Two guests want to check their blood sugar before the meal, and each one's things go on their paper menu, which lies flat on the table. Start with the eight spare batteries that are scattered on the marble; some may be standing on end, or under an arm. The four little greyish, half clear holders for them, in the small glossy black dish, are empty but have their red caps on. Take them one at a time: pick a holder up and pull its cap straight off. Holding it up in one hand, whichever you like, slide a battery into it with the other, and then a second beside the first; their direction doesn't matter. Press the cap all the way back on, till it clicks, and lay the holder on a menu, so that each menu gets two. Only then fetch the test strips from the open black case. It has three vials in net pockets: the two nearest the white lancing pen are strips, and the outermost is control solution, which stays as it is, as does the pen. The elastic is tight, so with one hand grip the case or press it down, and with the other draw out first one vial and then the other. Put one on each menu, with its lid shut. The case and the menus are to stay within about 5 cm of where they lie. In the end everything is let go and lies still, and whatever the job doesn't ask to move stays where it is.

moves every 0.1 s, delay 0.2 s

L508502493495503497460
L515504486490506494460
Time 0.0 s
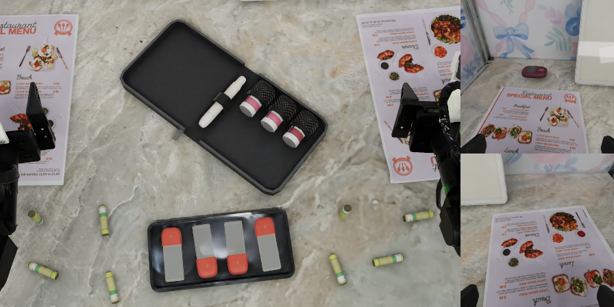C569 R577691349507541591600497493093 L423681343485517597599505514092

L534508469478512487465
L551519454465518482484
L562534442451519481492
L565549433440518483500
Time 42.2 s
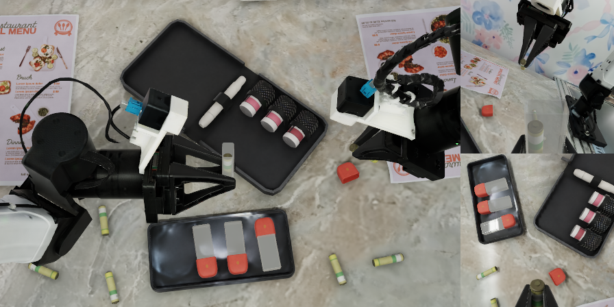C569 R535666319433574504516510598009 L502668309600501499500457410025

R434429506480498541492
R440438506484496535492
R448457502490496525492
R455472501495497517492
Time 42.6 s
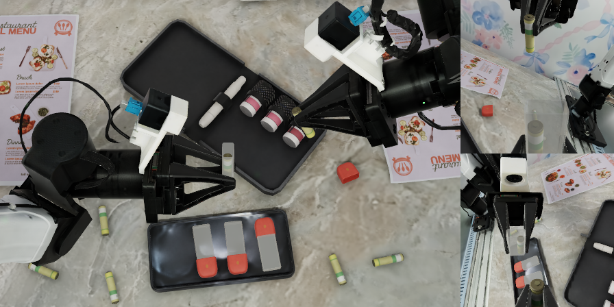C569 R516650321411544492510537592009 L502668309600501499500457410025

R462485499498498511492
R467493497501499508492
R475496496503499506492
R481498495505500506492
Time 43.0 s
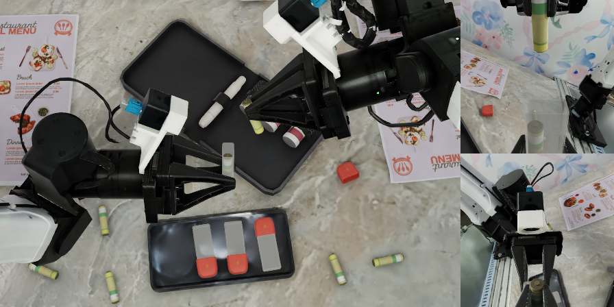C569 R504649320407534487505546588009 L502668309600501499500457410025

R488495496507500505492
R492492497508500504492
R494485499510500504492
R494484498509499504492
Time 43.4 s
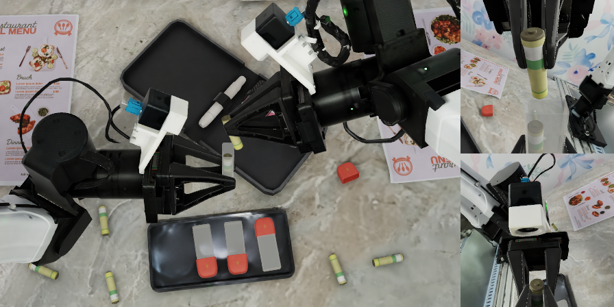C569 R501654318406532487505550587009 L502668309600501499500456410025

R494485497509499504492
R494485497508498504492
R495485497508498503492
R495485497508498503492
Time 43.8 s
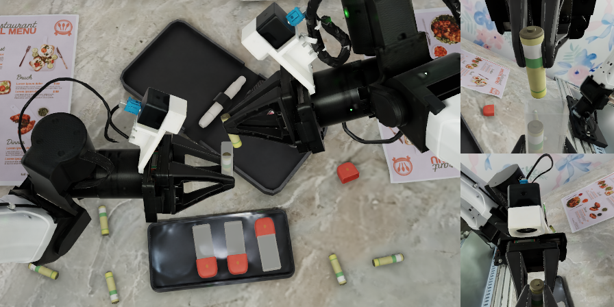C569 R500654319406532488505549587009 L502668309600501500500456410025

R495486497507498503492
R496488497506498503492
R499493500503499502492
R501497502
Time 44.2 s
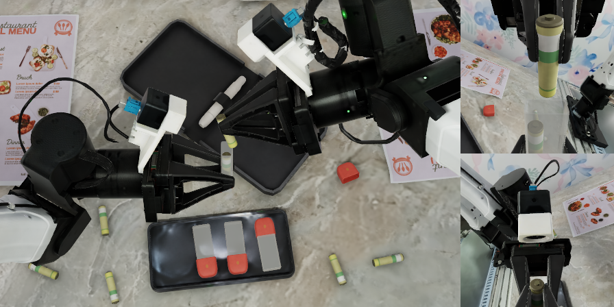C569 R499651317406531488503544590009 L502668309600501500500457410025

R501499502
R501499501
hold
hold
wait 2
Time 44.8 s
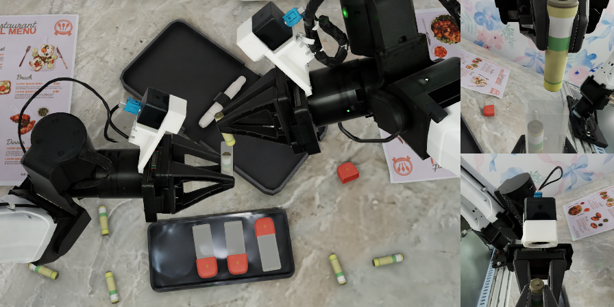C569 R499650317405530488502542591009 L502668309600501500500457410025

hold
R500503500
R500502500
R500502500
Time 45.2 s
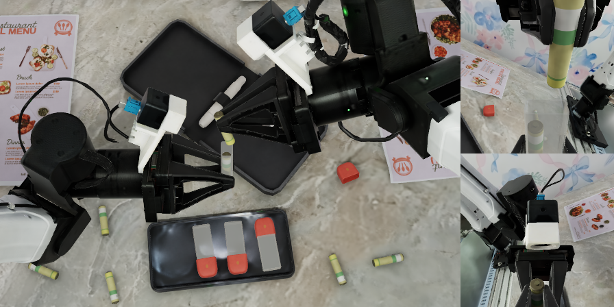C569 R498649317405530488501543591009 L502668309600501500500457410025

R500502501
R501505501
R502508501499501501492
R503513500 L501501500
R504518498498501500492
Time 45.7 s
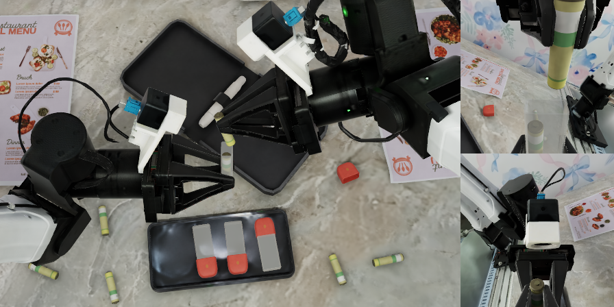C569 R498649317405530487501542591009 L502668309600501500500457410025

R504520496496501499492
R503519495496501499492 L500502500501500499490
R501518495496501499492 L500502500
R501521494495502497492 L500502500
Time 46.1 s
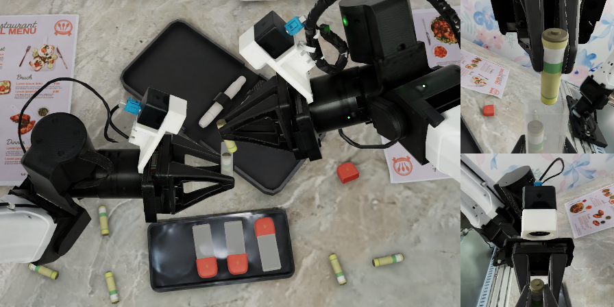C569 R499653316405529487500543590009 L502668309600501499500456410025

R498520495494502497492 L498501501
R495518496494503496492 L497499501502499498490
R492517496494502496492 L496498501503499498490
R489517496494502496492 L495499500503499498490
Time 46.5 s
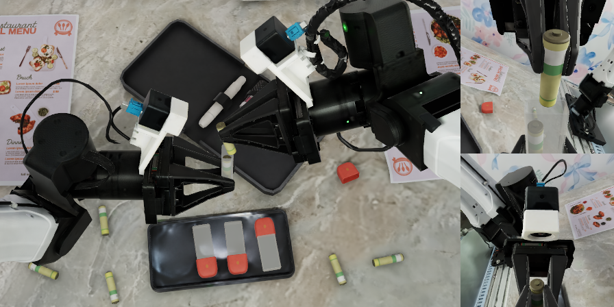C569 R499654316405527487500542591009 L502669308600502498499456410025

R491518497494504499492 L495500500
R493518498494506503492 L495502501
R496515498496507508492 L496502501
R497509497497508511492 L497498502
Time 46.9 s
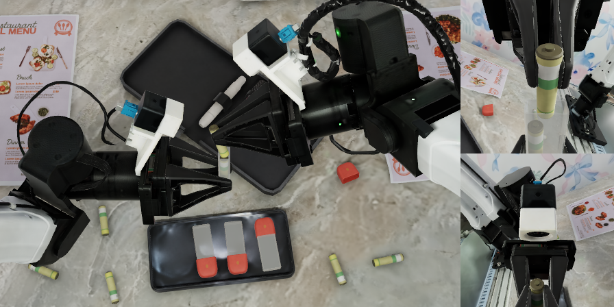C569 R497656316404525487500545590009 L501670308600501499499456410025

R498501493498506511492 L498496505502498499490
R499496491499503511492 L498496509502496499490
R500493490500502510492 L499497510502495499490
R502491490501502511492 L500498511502494500490
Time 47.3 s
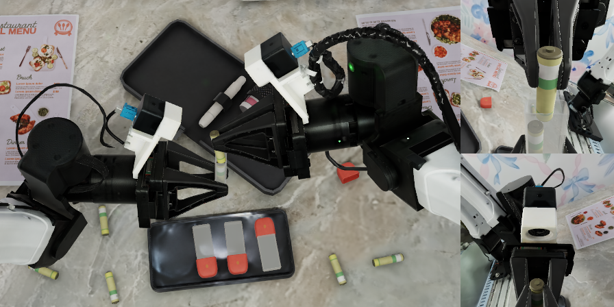C569 R497657315401515493500545590009 L500671307600502498499454411025

R504492491501502511492 L501499510501494500490
R505493493501503511492 L502500509501495500490
R506502493500503508492 L503501507501496500490
R506511492498502505492 L504502506500496500490
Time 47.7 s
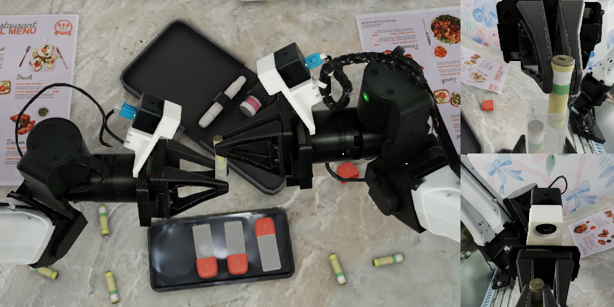C569 R498656313400506495498544590009 L501670308600501498499456410025

R506516491497502502492 L505503505500497500490
R505518492496502501492 L505504504
R505515495496503500492 L504503504501498500490
R505512498497504500492 L504502504
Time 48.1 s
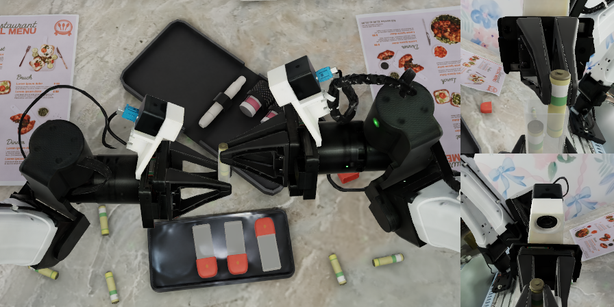C569 R499659311400502496498543590009 L502670307600501498498456410025

R505508502498505500492 L503501504501498500490
R505505505499506501492 L503501503
R503505504498505501492 L502501504
R503505503498504501492 L502501504
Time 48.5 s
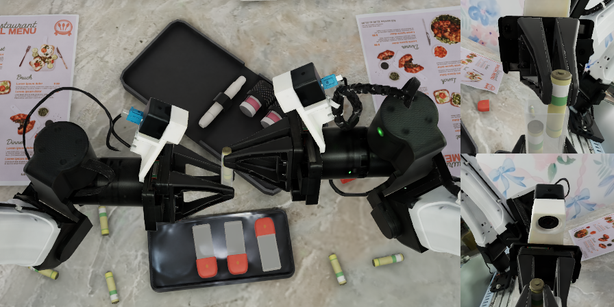C569 R500659311400501497498541591009 L502671307600501497498456410025

R502506503497504500492 L502502503
R502506502497504500492 L502502503
R502506502497504500492 L502502502
R502506502497504500492 L501502502
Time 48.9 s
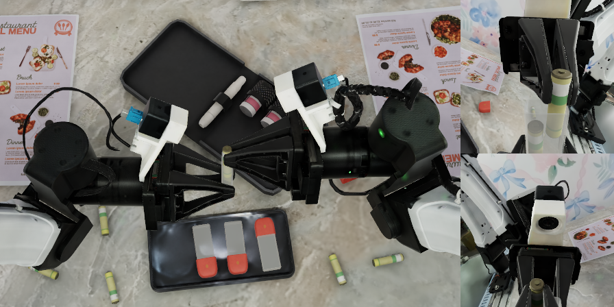C569 R500659311400500498498540591009 L502671307600501498499456410025

R502506502497503500492 L501501502
R501505502497502499492
R501504501
R501503500
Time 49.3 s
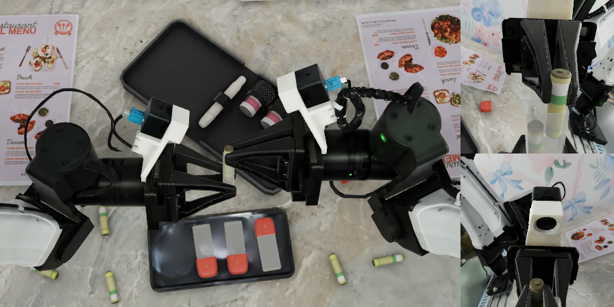C569 R500659312400500501500541591009 L503671307600501499500456410025

R501503499
R500503499
R500503499
R500502499
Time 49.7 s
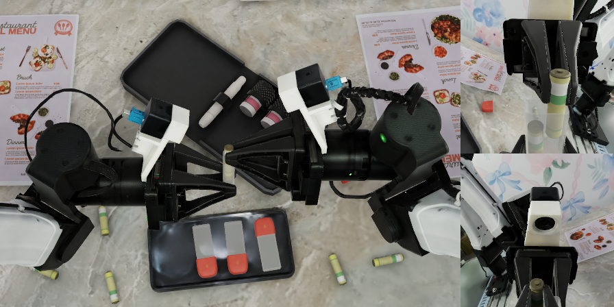C569 R501660312400500501501542591009 L503672307600501500500456410025

hold
L500498500
L500497500
L500497500
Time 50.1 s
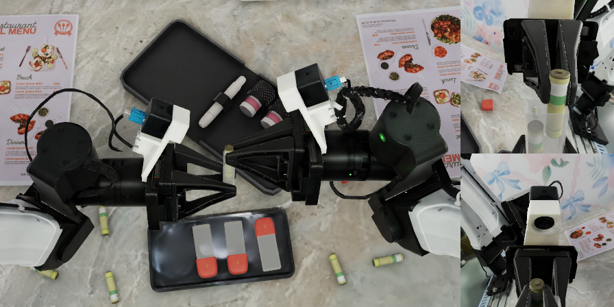C569 R501660312400500501501543590009 L503672307600502500500455410025

L500497500
L500497500
L500497500
L500497500
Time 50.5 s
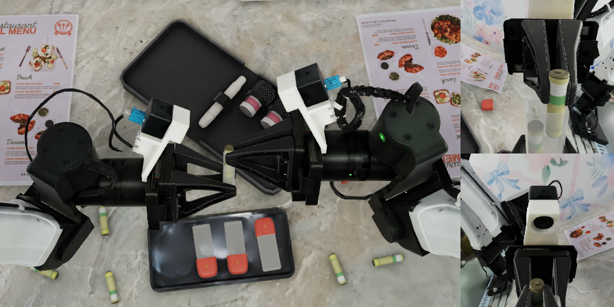C569 R501660312400501501502544590009 L503672307600502499500456410025

L500497501
L500497501
L500497501
R501496501502501501520 L500502499499501500490
R501491503504502502520 L499507497497502502490
R501486504507502503516 L499512496494502503490
R500480505510502505500 L499519495491501506490
R508479505510502504500 L499519496491501505490
R515478505510502504500 L499518497491500505490
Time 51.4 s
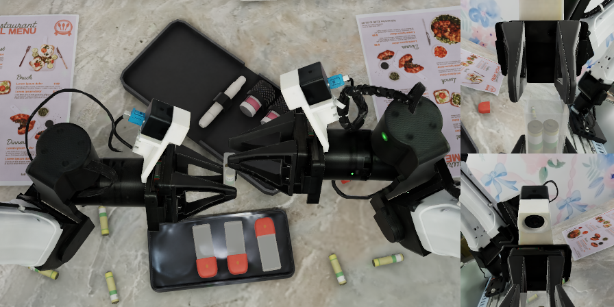C569 R501660313400501503503544590028 L503671307600501498498457410025

R527484506504507500514 L498509501494500504490
R536492506498511497514 L498500505496499502490
R538508507487518489508 L498495506497499502490
R535523510478523482500 L497494505497499502490
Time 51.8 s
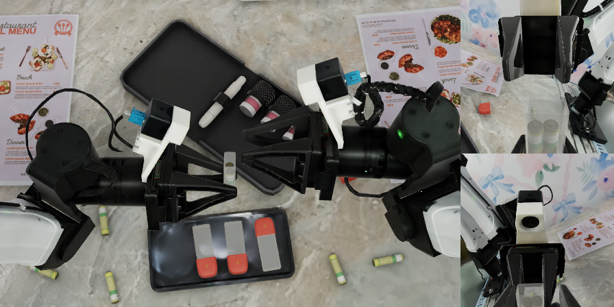C569 R509659315401502510510545589041 L503670307600500498498459409025

R533538513471526473500 L496500503495499503490
R534550516466527466500 L496509501493499504490
R536554517466525459500 L496516499491499505490
R539554514467522454500 L496517499491499505490
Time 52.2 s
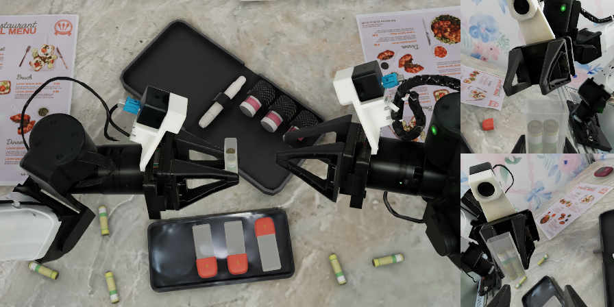C569 R519667317408527528539560570042 L503664309600497498497464407025

R541554510468515450500 L496517499491500505490
R543555507468510447500 L496517498491500505490
R542551503469502446500 L497517498491500505490
R542546501471497446500 L498515497491500505490
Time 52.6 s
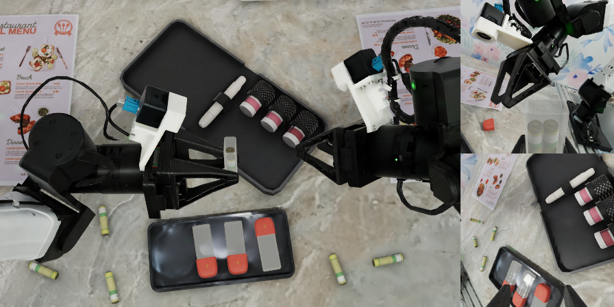C569 R529682322437574525576552539042 L503664309600497499498464407025

R542540500473492449500 L499511498493500504490
R541535500473488451500 L499506499496500502490
R535524499479488461500 L500502500
R528514499484489470500
